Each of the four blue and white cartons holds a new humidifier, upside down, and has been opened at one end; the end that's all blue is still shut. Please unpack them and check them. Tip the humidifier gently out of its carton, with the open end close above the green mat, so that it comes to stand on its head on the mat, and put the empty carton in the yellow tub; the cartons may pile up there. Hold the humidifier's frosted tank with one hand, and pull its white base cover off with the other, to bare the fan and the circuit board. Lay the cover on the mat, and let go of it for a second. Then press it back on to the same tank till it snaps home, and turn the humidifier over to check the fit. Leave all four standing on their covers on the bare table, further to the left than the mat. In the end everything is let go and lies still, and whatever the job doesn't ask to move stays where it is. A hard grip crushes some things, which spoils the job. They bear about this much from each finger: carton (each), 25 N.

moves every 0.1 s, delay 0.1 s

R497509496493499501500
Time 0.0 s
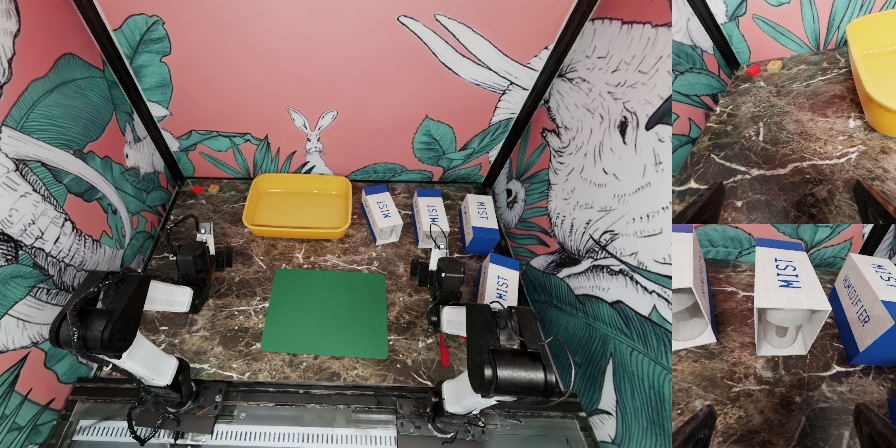C553 R571700369518549585598487486095 L406700382476548585596526512095

R494517493486499501500
R488511499481497502500
R483497508481495502500
R477481519482493502500
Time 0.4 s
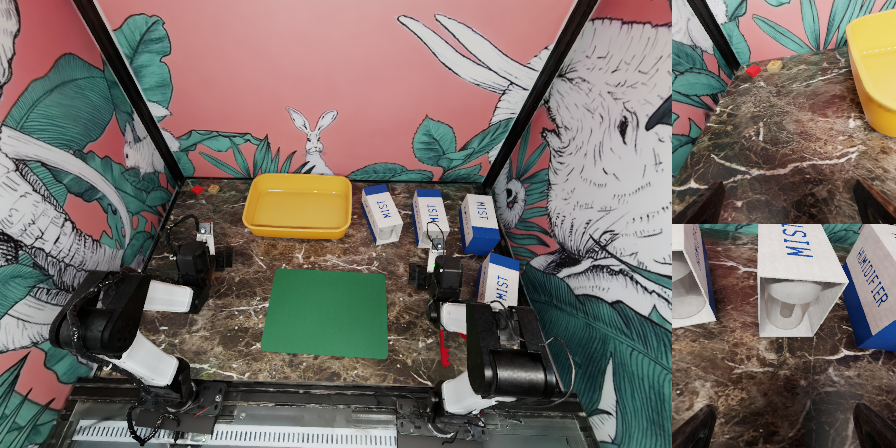C553 R570703369517559579598486489095 L406700382476548585596526512095

R474478520480493502500
R470482519477492503500
R469488517474492503500
R470499514471492503500
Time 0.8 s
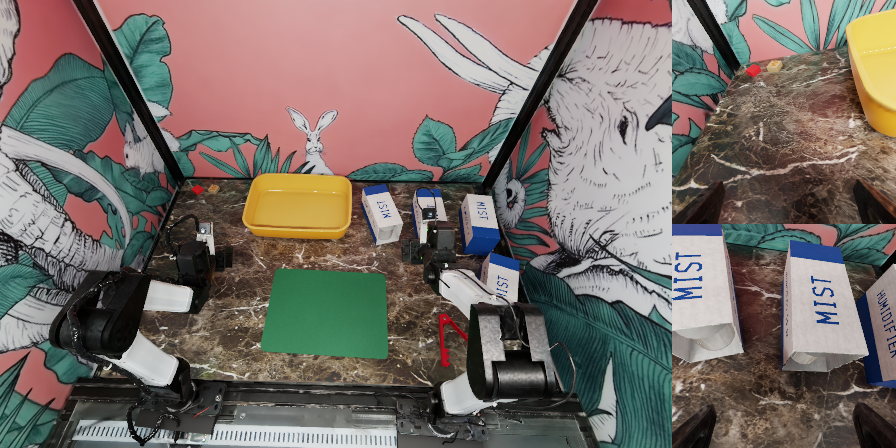C553 R562690380510567573599486498095 L406700382476548585596526512095

R470504511470492503500
R479509501476494503500
R479508502478494502500
R478506506479494502500
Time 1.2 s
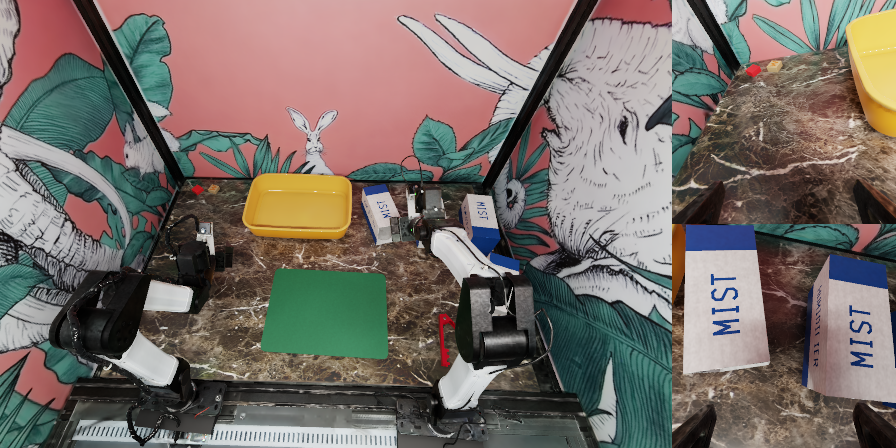C553 R555686389504582558599489509095 L406700382476548585596526512095

R479503510483494502500
R476502512484494502500
R478505508482494502500
R479505510483494502500
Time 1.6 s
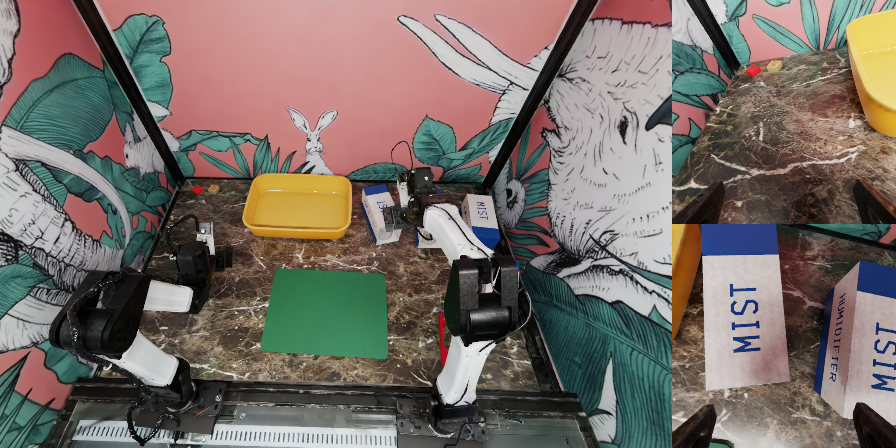C553 R549684397500588548599492515095 L406700382476548585596526512095

R481507506485495502500
R485509500486495501500
R487508499488496501500
R488507500490496501500
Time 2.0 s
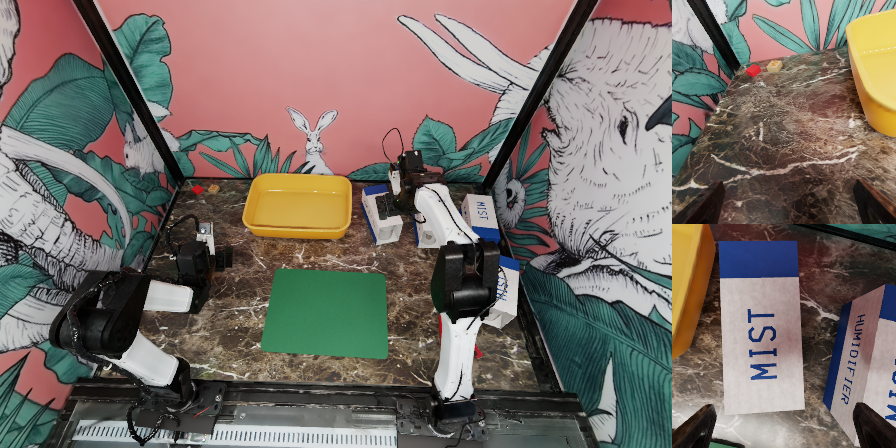C553 R545684403497591541598495518095 L406700382476548585596526512095

R489507498491496501500
R489506498492496501500
R490506499492496500500
R489506499493496500500
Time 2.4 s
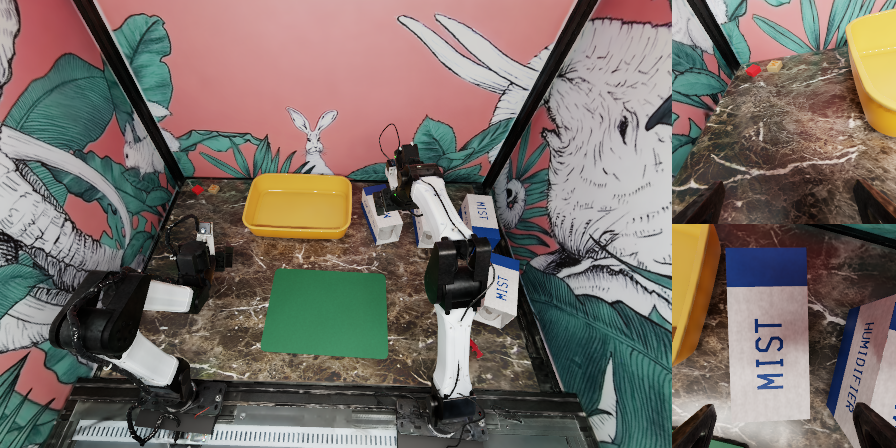C553 R543683405496593537598496519095 L406700382476548585596526512095

R490506499493496500500
R491508495493496500500
R493507494494497500500
R495508492494497500500
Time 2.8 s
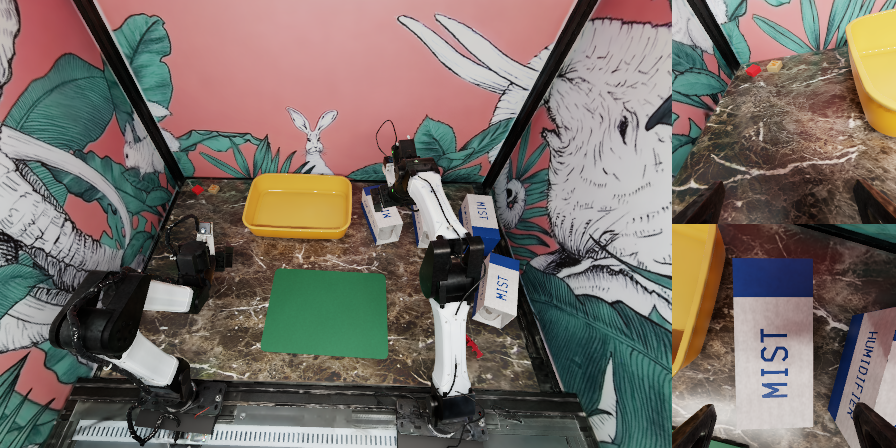C553 R542683407496593535598497521095 L406700382476548585596526512095

R495507493495497500500
R494506495496497501500
R494506496496498501500
R495506496497498501500
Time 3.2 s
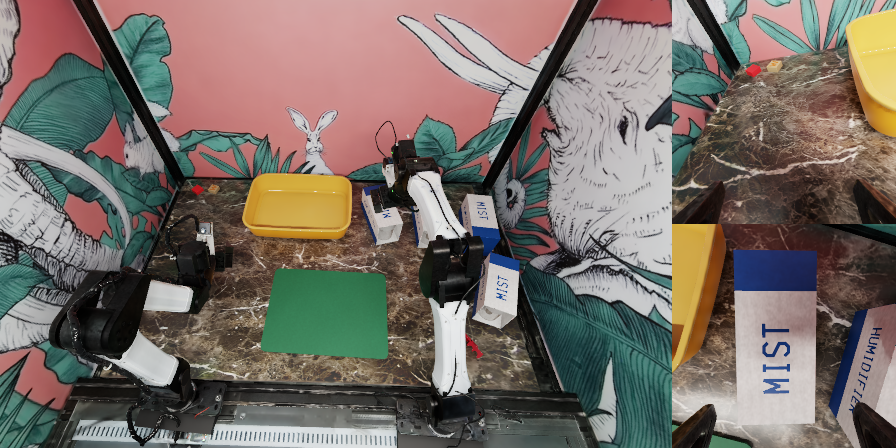C553 R542683406495594533598497522095 L406700382476548585596526512095

R497504497
R498502498
R500502499
hold
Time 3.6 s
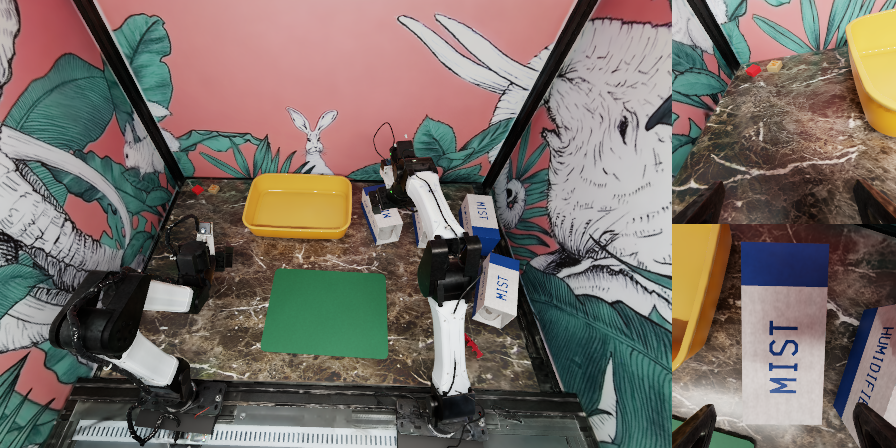C553 R540684405494595531597498524095 L406700382476548585596526512095

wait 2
R500503504501500500500
R499506508502501500500
R498516512
R497525515
R496530516
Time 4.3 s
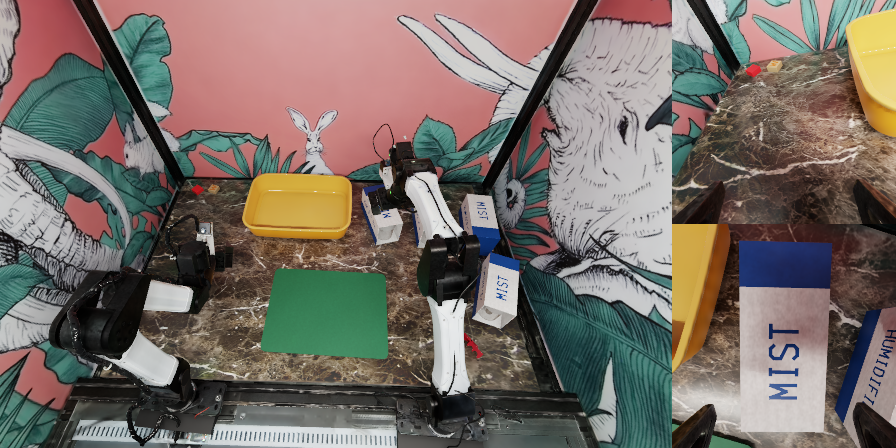C553 R540687407494595531597498524095 L406700382476548585596526512095

R496531515500501500500
R496526514
R498515511
R498505512504501500500
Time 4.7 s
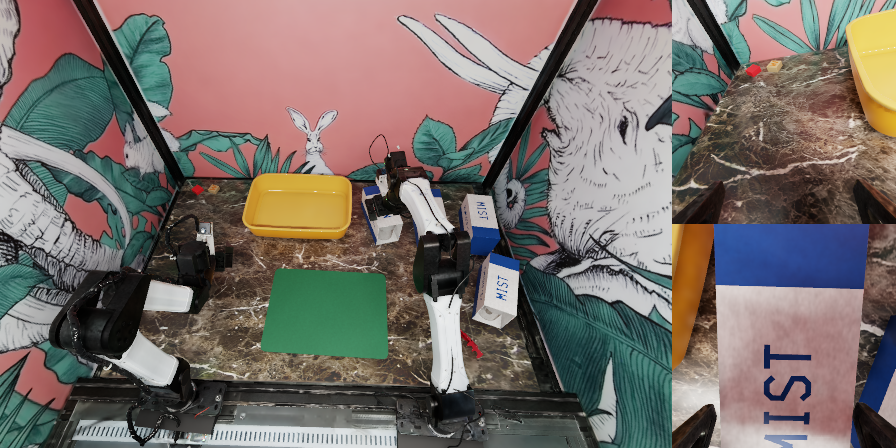C553 R539698409494596528597499524095 L406700382476548585596526512095

R498500513505501500500
R498502512504502500500
R498505511503502500500
R498506511503502500500
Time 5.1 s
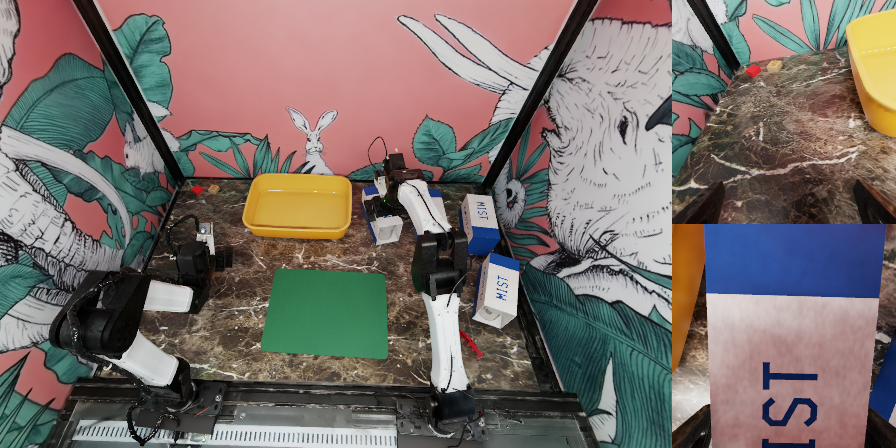C553 R538701411494596528597499525095 L406700382476548585596526512095

R499504511503502500500
R499503511504502500500
R500501511504502500500
R500499509503502500500
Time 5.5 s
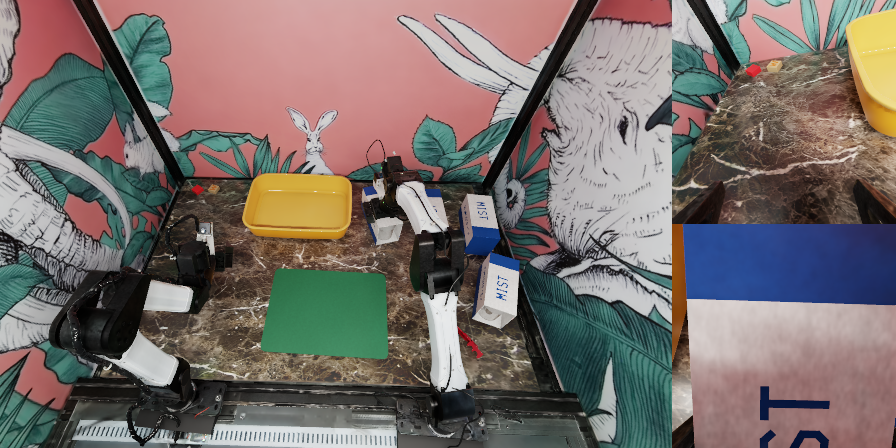C553 R538703412494596529597499525095 L406700382476548585596526512095

R500499507503502500500
R500498506502502500500
R500497505502502500500
R500496505502502500500
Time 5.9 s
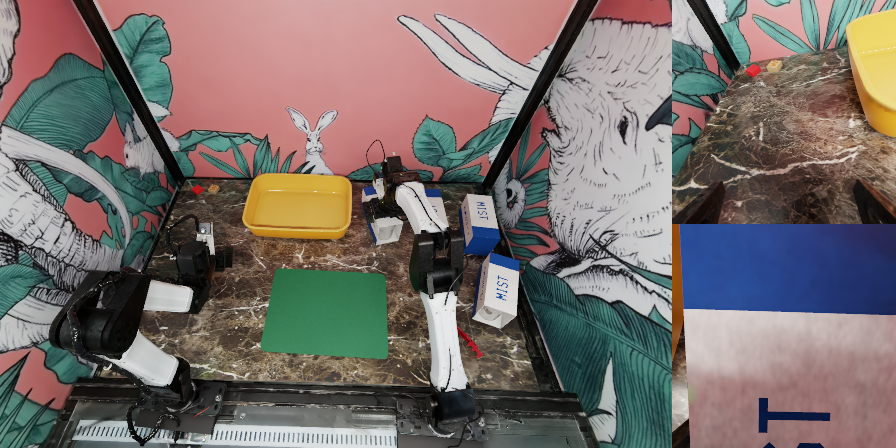C553 R538704413494595529597499525095 L406700382476548585596526512095

R501497504
R501498503
R501499502
R501499502
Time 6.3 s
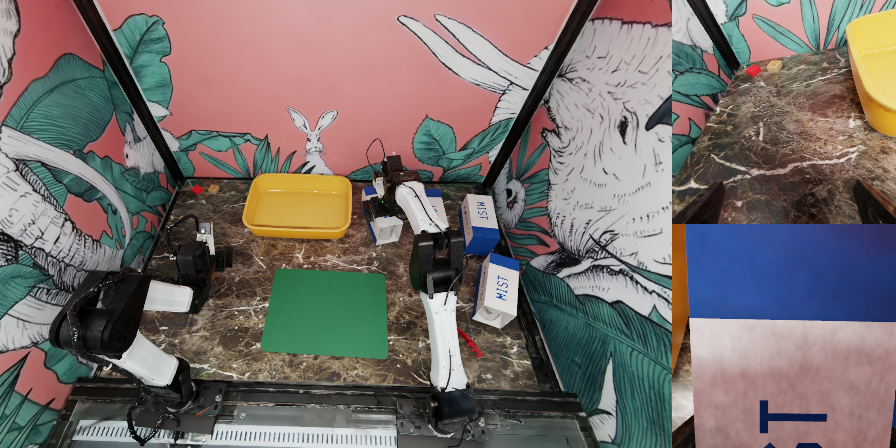C553 R538703413494595530597499524095 L406700382476548584596526512095

hold
hold
hold
hold
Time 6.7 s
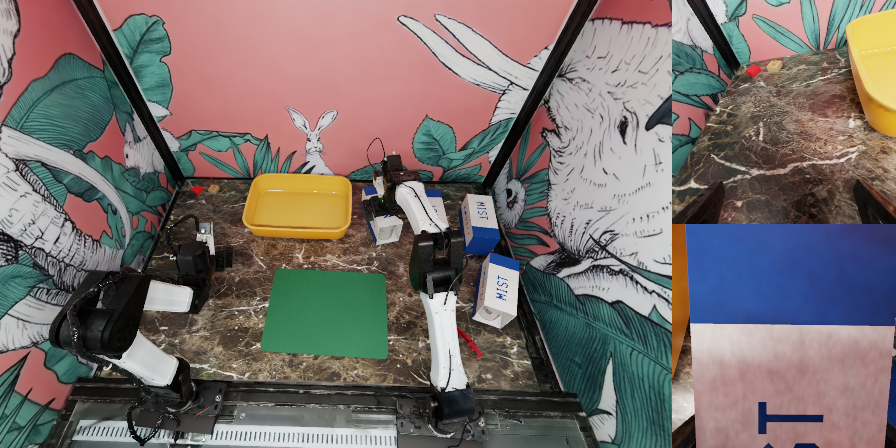C553 R538703414494595531597499523095 L406700382476548584596526512095

R500501500500500500495
R500501500500500500495
R500500500500500500494
R500501500500500500494
R500501499500500500494
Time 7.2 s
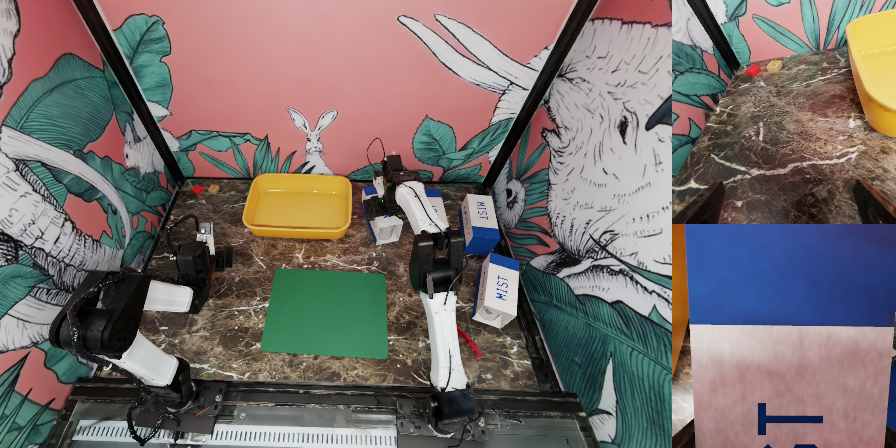C553 R538703414494595531597499523089 L406700382476548584596526512095

R500501499500500500494
R500501499500500500494
R500501498499500500494
R500501498499500500494
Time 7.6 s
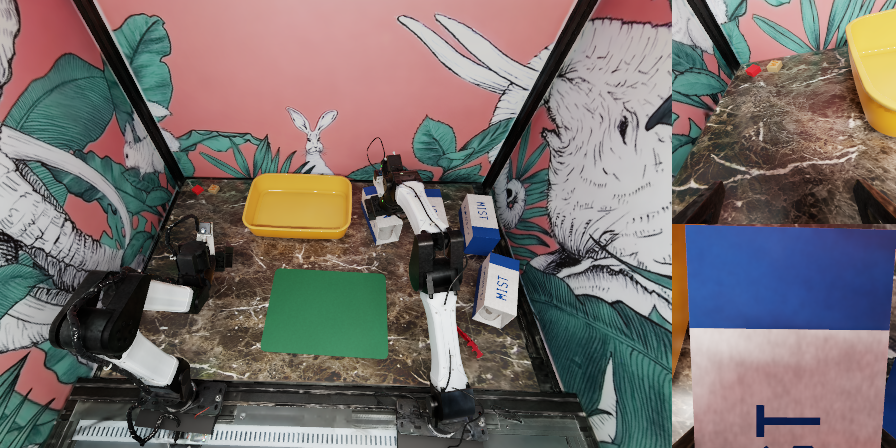C553 R538703414494595532597498523081 L406700382476548584596526512095

R500501498499500500495
R500501498
R500501498
R500501498499500500507
R500501498
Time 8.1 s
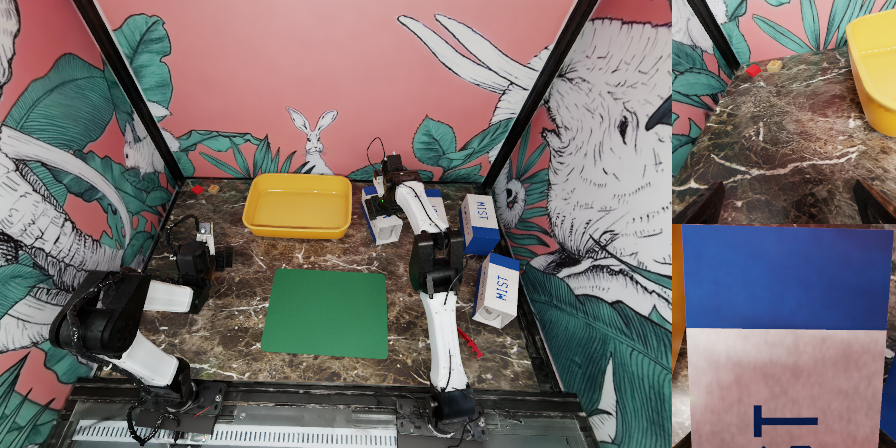C553 R538703414495595532597498523079 L406700382476548584596526512095

R500501498
R500501498
R500501498
R500501498
R500501498
R500501498
R500501498
R500501498
R500501498
R500501498
R500501498
hold
R499487502503500500500
R499473505505500501500
R498457504509500502500
R497442503513501502500
R497438490513501502500
R496434482515501503500
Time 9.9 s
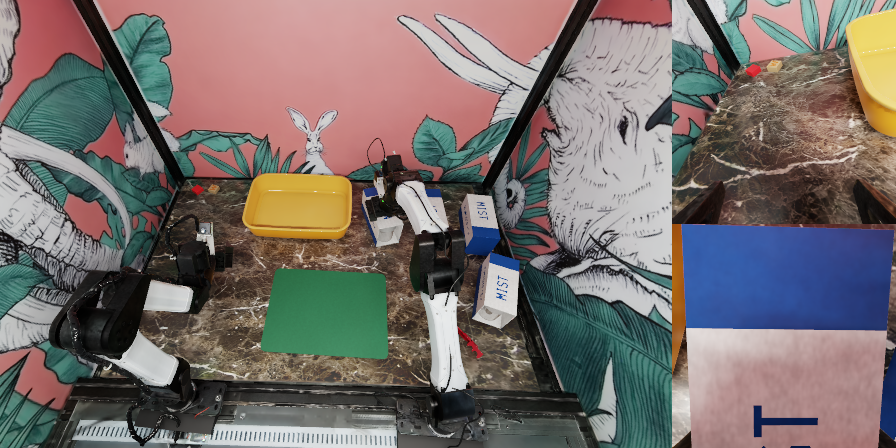C553 R538702411495595529597498522079 L406700382476548584596526512095

R496434478516501503500
R497441492517502502500
R497446495518502502500
R496452492517503502500
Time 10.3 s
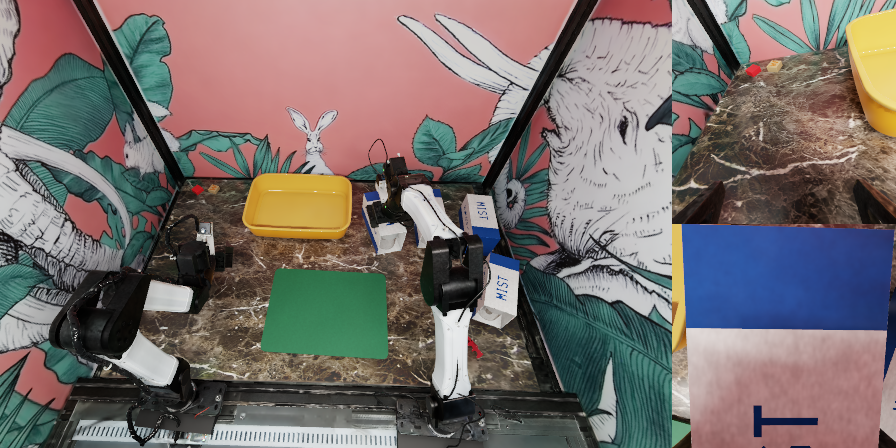C553 R537692399494595530598499522079 L406700382476548584596526512095

R497453480516503502500
R497453491516502502500
R493450493518503503500
R490453492518503503500
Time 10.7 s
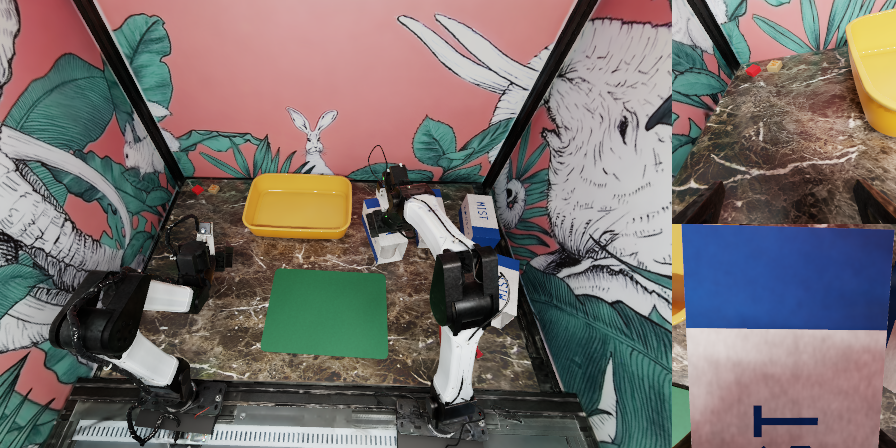C553 R536688388494595532598499521079 L406700382476548584596526512095

R489460484516504502500
R484461482516504503500
R480463484517504503500
R481466487517505503500
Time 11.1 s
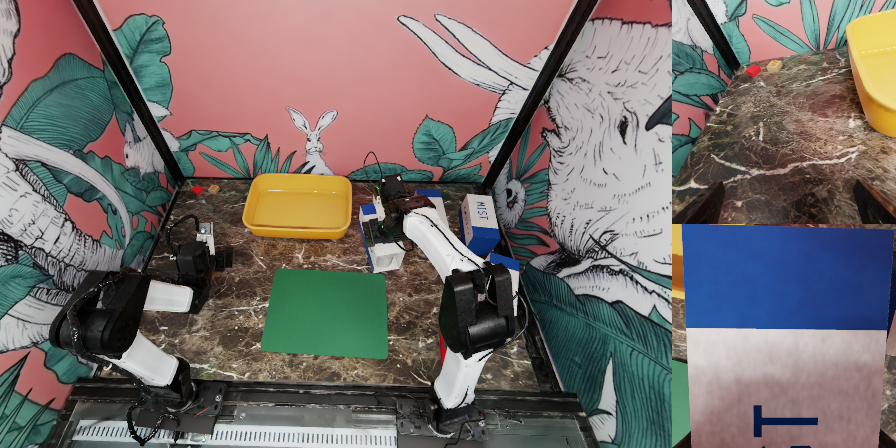C553 R531684375494593535598499519079 L406700382476548584596526512095

R477471488516505504500
R475475490516505504500
R472478489515505504500
R480476499514505504500
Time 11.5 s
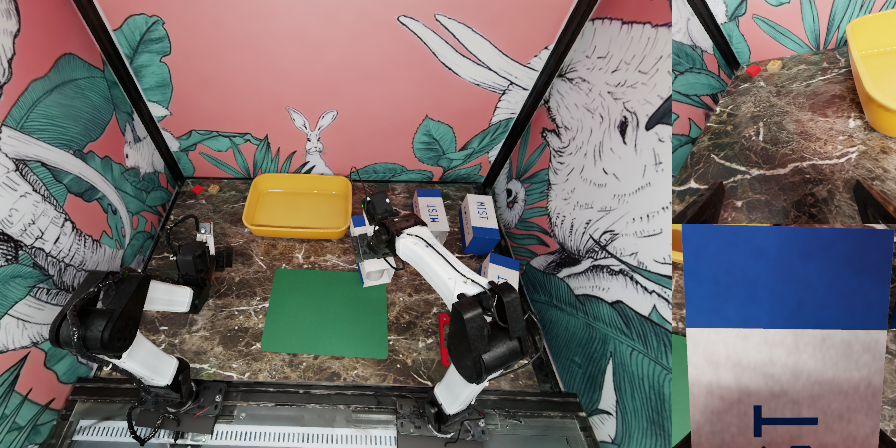C553 R524685366495593537598498519079 L406700382476548584596526512095

R479477500514506505500
R477478499514506505500
R472482491514506505500
R475479496513504506500
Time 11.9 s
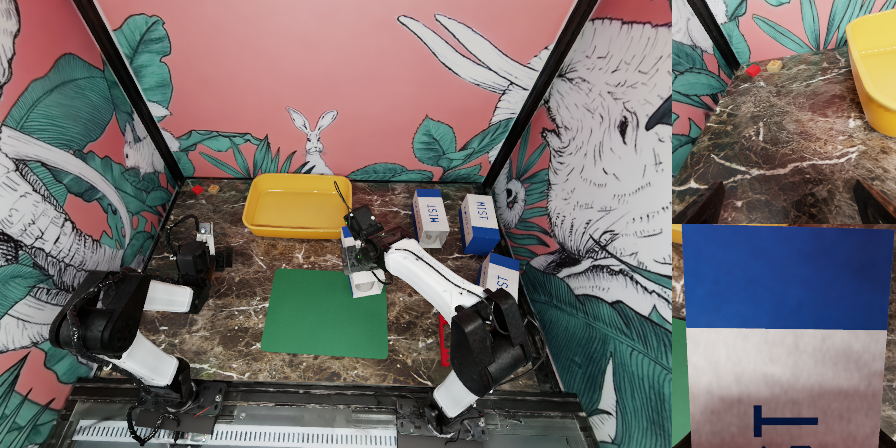C553 R516687357496593538598497518079 L406700382476548584596526512095

R475479497514505506500
R474479497514505507500
R470481492514505506500
R473480496513504507500
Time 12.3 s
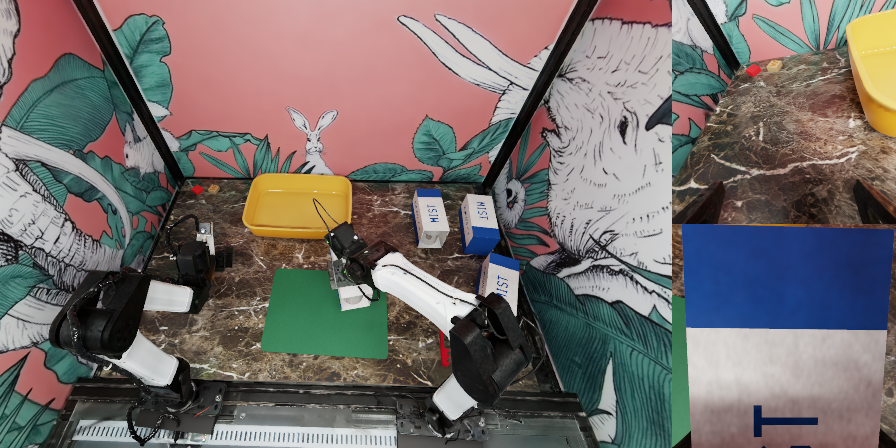C553 R509689350496592539598496518079 L406700382476548584596526512095

R472478499515505508500
R469478500516505509500
R463479497517504509500
R462478492522503511500
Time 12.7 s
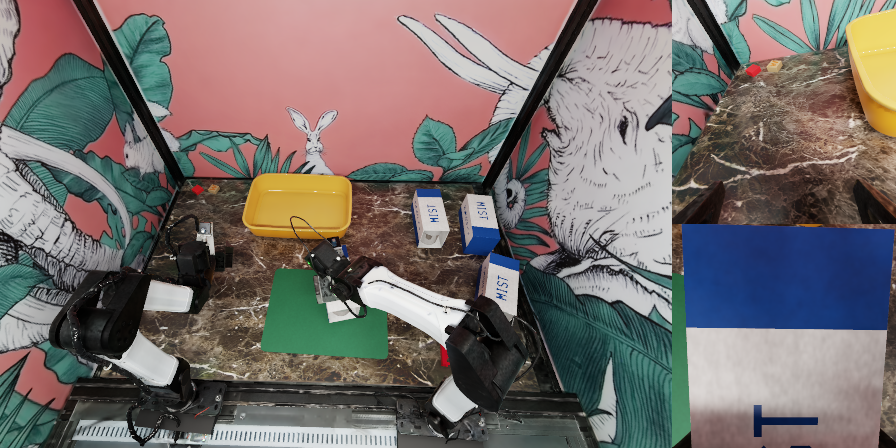C553 R501691343495591542598496519079 L406700382476548584596526512095

R467479491526504512500
R482482488530505512500
R492478489532505514500
R497467496535506516500
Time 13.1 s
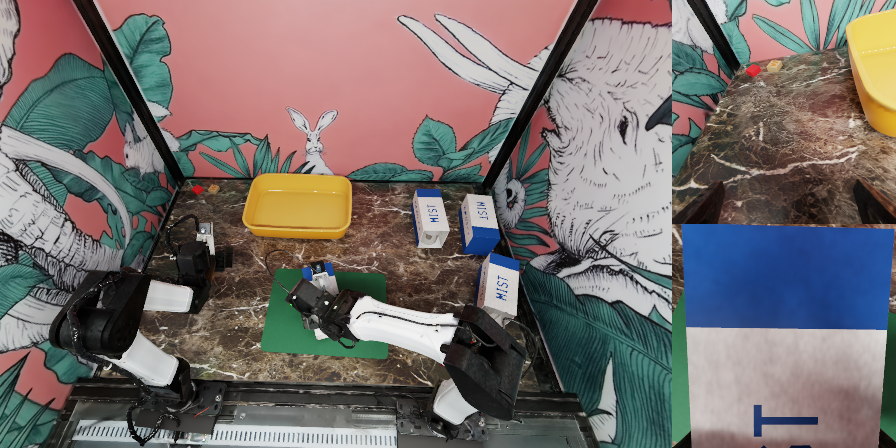C553 R494696331493585553597494523079 L406700382476548584596526512095

R495459502535508518500
R495457502534508518500
R496459499533508519500
R498461496533508520500
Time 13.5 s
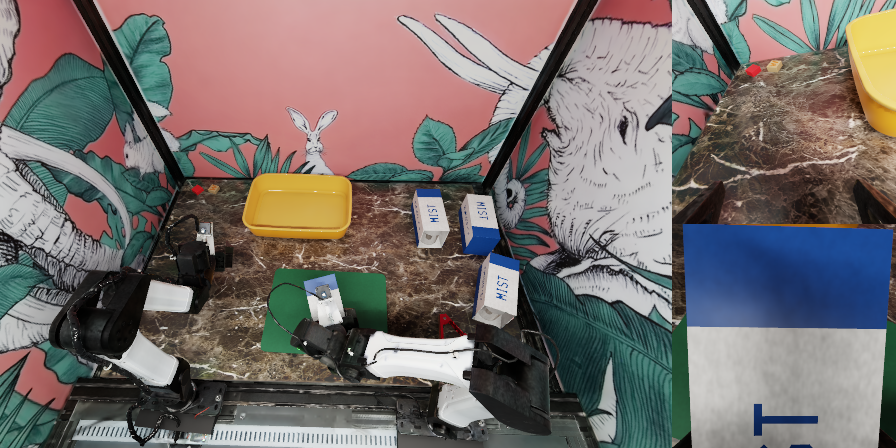C553 R496695324487569571597493524079 L406700382476548584596526512095

R499463493532509520500
R500465491530509520500
R500466488529509520500
R500466486528508522500
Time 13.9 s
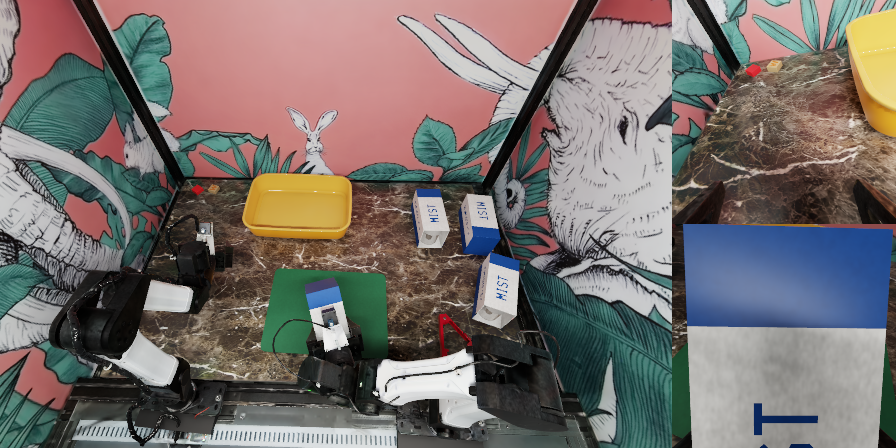C553 R497694318482548586597494524079 L406700382476548584596526512095

R499466485527508523500
R503477484524506516500
R506488483521504509500
R506488489515505507500
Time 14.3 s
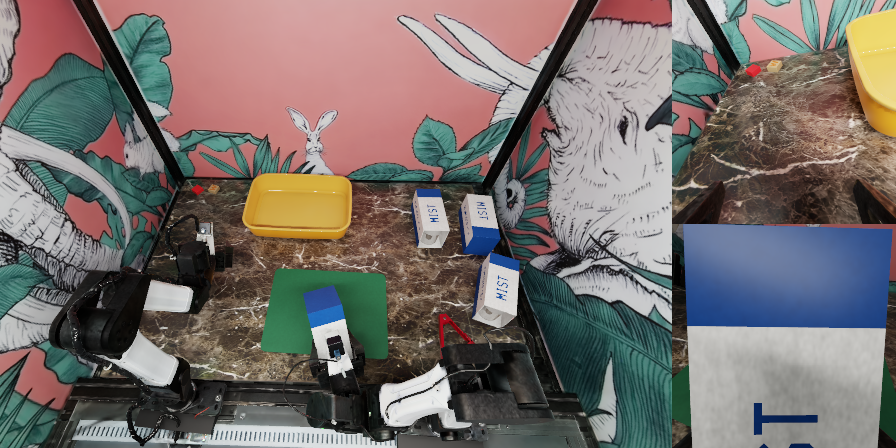C553 R498695311476527593597496525079 L406700382476548584596526512095

R502487496509503504500
R498487501504501501500
R499485509501501499500
R498484515498501498500
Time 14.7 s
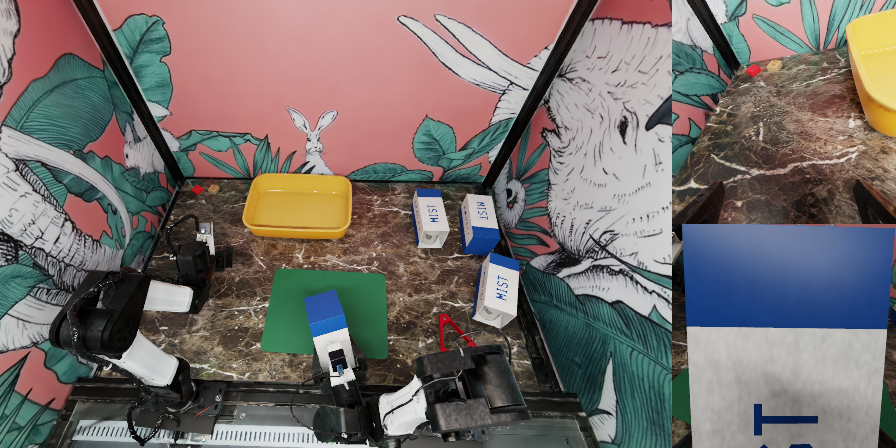C553 R499695308476519595596493526079 L406700382476548584596526512095

R496478523495503499500
R494474527492504500500
R489471530490504501500
R488472531488504501500
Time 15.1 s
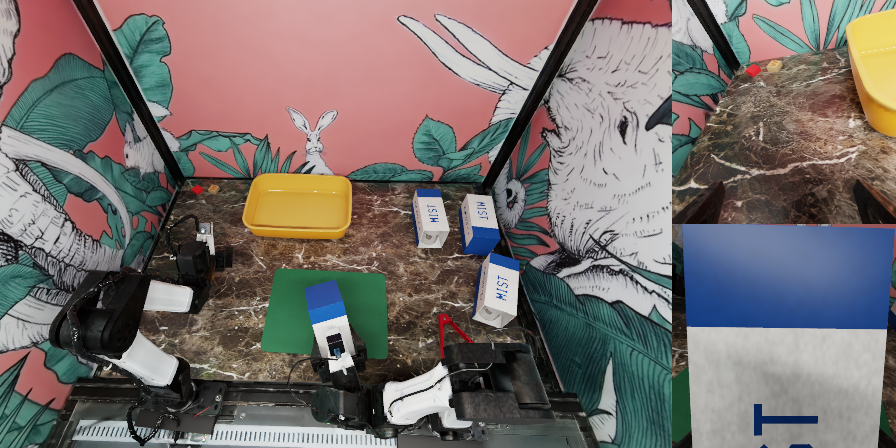C553 R498690315479525594597492524079 L406700382476548584596526512095

R490477533487504500500
R491481534485503500500
R493483536484504501500
R493483538483504502500
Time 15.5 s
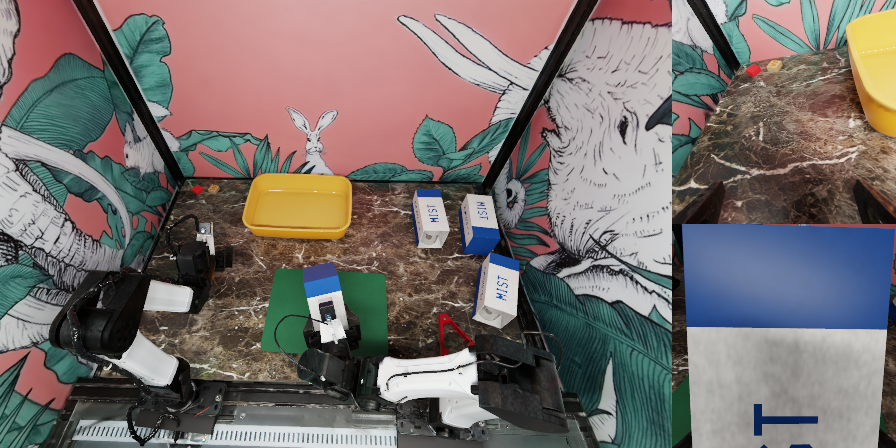C553 R496685325485539591598492519079 L406700382476548584596526512095

R492485541482504503500
R491491542481503503500
R492499542480503502500
R492502542481502502500
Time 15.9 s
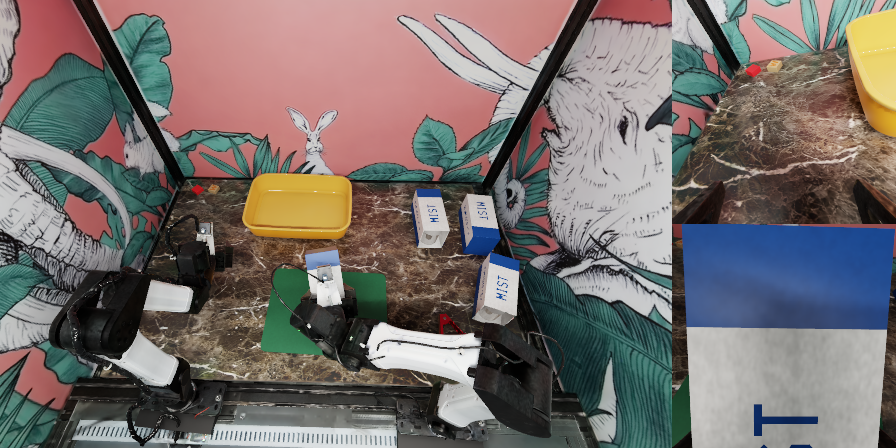C553 R495683338492557582599494514079 L406700382476548584596526512095

R491499532486501504500
R490497534490501505500
R489495538492501505500
R489492537495501505500
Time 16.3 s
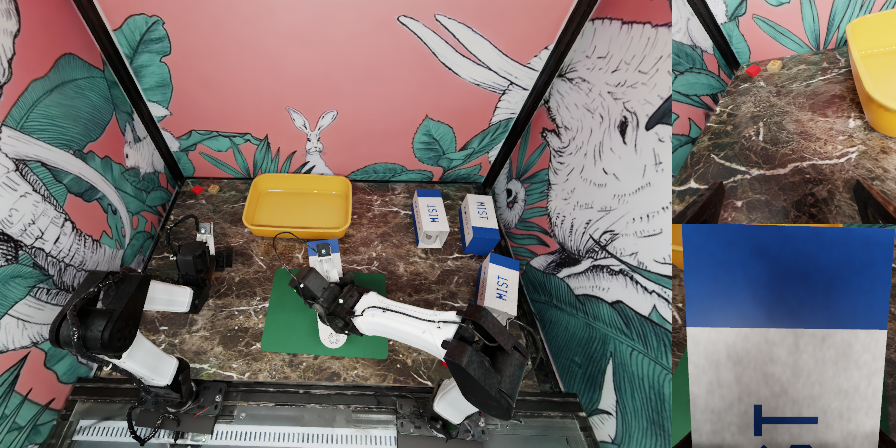C553 R495688348496572570599495512079 L406700382476548584596526512095

R491493539499501505500
R491493538502501505500
R491489539505500504500
R492485540509500504500
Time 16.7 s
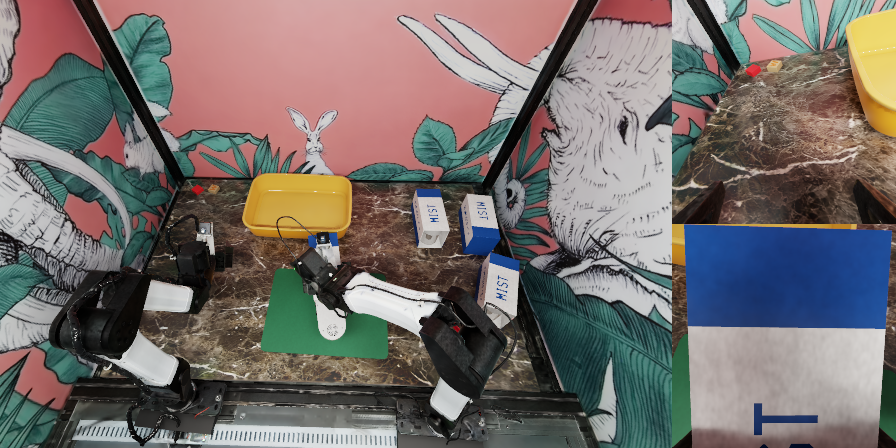C553 R494694356497579561599496511079 L406700382476548584596526512095

R493476543511500504500
R493470548512501503500
R493468545512501504500
R491459548511501505500
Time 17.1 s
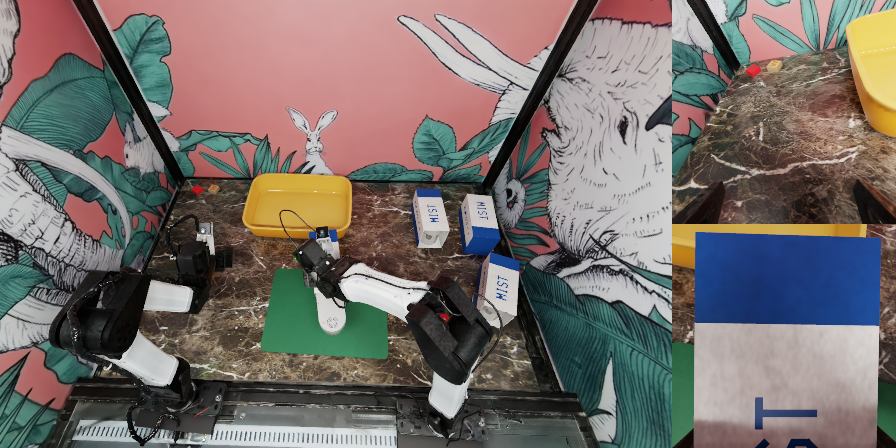C553 R494695362498580560599494511079 L406700382476548584596526512095

R490452550508501505500
R490456544508501505500
R493464533508500504500
R495473520508500504500
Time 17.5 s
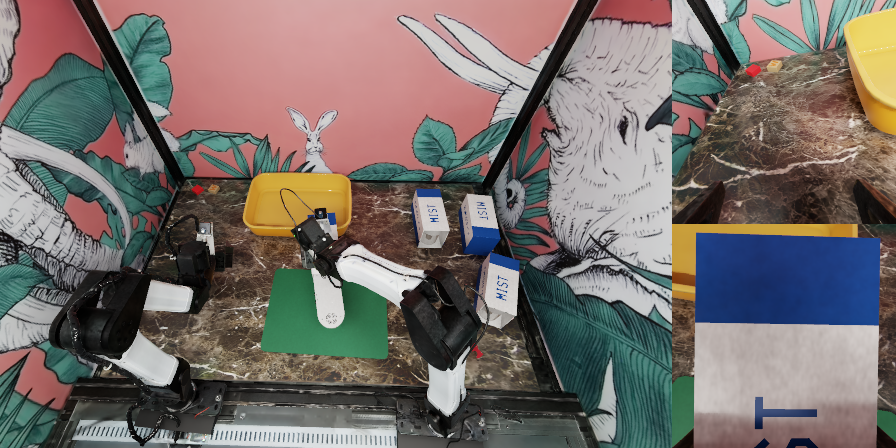C553 R492688372498579561599496509079 L406700382476548584596526512095

R496479515507499503500
R496479515507500503500
R496479515507500503500
R496480515507500503500
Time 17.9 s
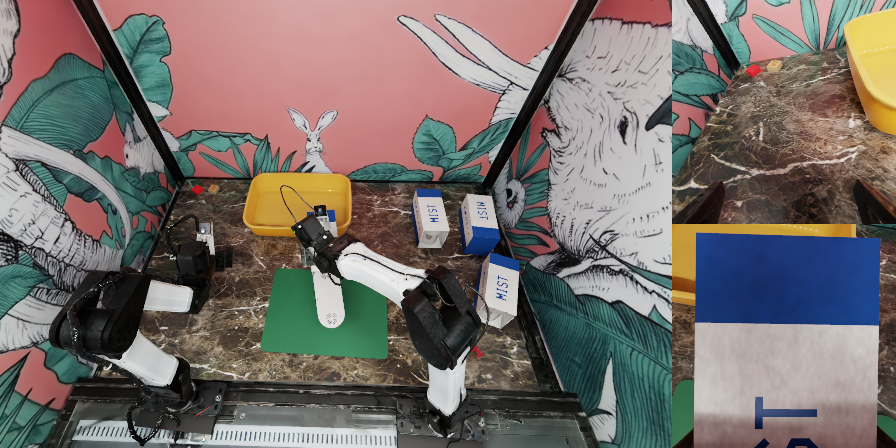C553 R492688372497579562599495510079 L406700382476548584596526512095

R497484512506501503500
R499490508504501502500
R500494504
R500495503
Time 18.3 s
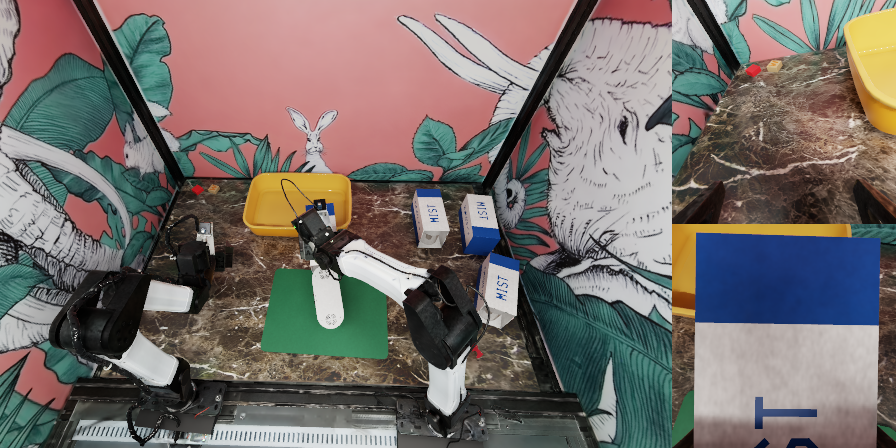C553 R491684375496576565599497510079 L406700382476548584596526512095

R501497502
R501500499
R501502497
R501502497
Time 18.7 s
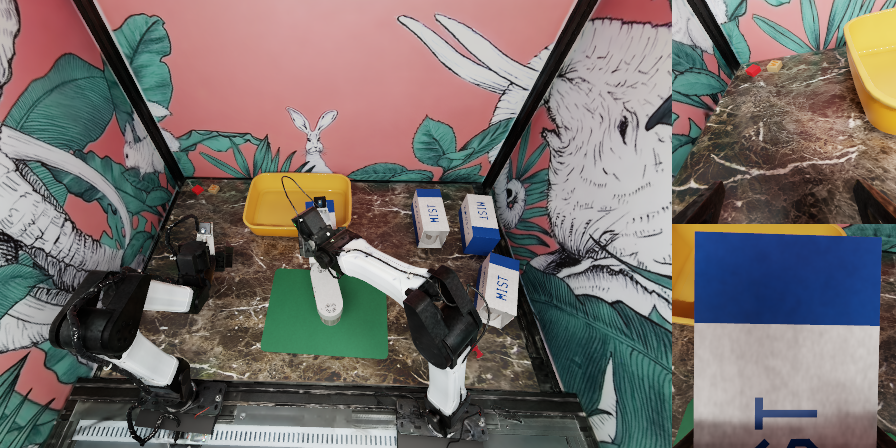C553 R491683376495574567600498509079 L406700382476548584596526512095

R501502497
R501502497
R501502497
R501502497
R501502498
R501502498
R501502498
R501502498
R501502498
R501502498
R499493506499499501500 L505506496496502495500
R496483515 L510512493493503490500
